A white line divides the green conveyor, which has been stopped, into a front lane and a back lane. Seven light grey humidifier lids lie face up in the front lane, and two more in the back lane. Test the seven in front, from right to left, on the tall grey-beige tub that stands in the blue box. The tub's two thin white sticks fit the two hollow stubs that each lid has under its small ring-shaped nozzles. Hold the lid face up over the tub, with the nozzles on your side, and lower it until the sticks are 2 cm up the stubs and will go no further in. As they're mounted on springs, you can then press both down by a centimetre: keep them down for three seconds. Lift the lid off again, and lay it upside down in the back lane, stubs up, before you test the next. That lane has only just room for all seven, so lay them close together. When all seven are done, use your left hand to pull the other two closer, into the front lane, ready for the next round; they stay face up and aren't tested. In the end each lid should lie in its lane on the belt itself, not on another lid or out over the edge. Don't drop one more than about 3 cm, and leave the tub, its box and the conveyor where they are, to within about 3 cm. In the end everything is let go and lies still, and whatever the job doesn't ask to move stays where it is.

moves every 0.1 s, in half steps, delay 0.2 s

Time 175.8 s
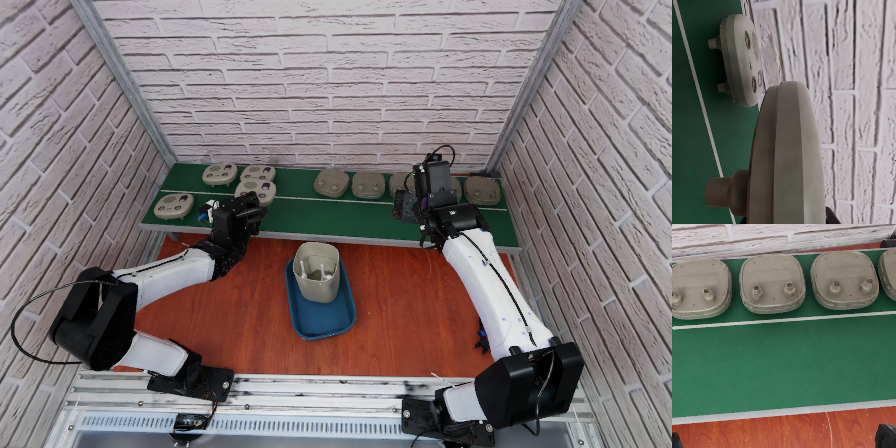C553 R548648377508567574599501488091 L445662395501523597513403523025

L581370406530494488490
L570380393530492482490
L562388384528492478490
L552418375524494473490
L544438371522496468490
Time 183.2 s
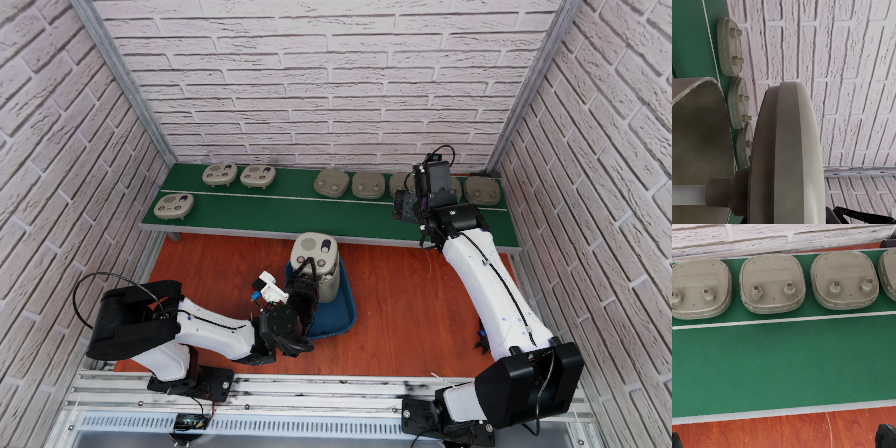C553 R548648377508567574599501488091 L482666347516499599500400499025

hold
hold
hold
hold
hold
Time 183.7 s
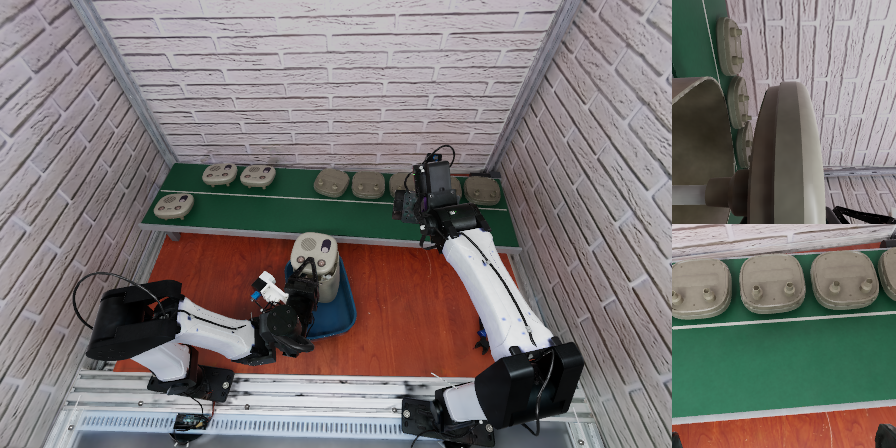C553 R548648377508567574599501488091 L482666347517499599500400499025

hold
hold
hold
hold
hold
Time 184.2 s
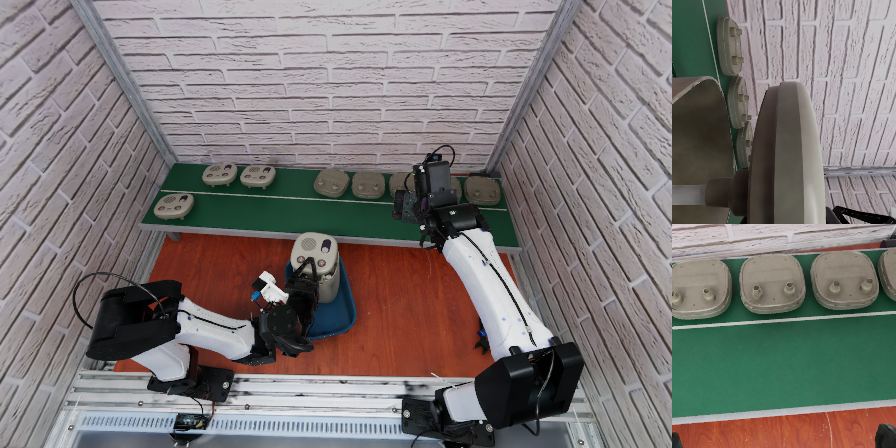C553 R548648377508567574599501488091 L482666347517499599500400499025

hold
hold
hold
hold
hold
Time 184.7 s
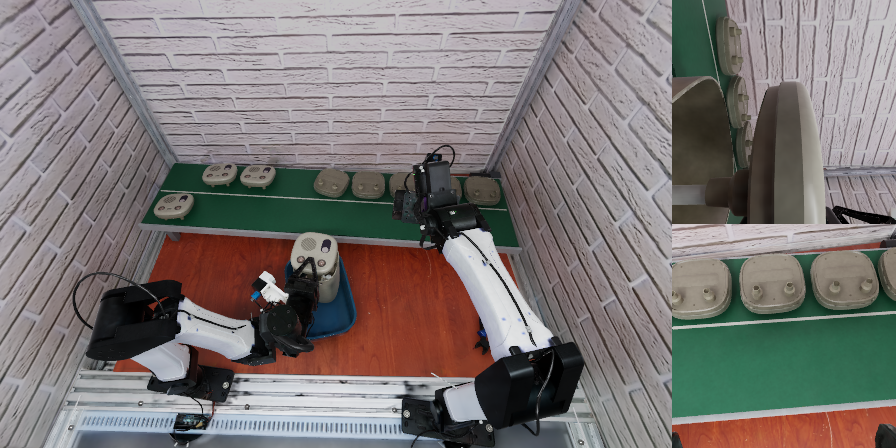C553 R548648377508567574599501488091 L482666347517499599500400499025

hold
hold
hold
hold
L500486500
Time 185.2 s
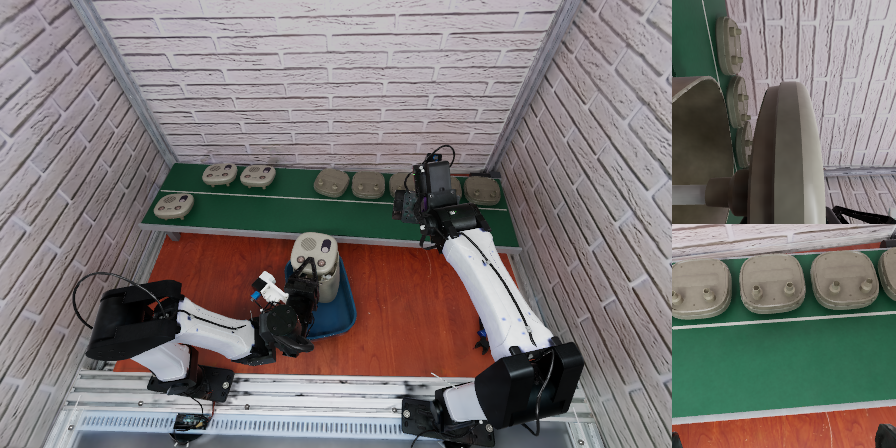C553 R548648377508567574599501488091 L482666347517499599500400499025

L500474500
L500462500
L500454500
L501448502
L501446502500496496490
L501454502502496493490
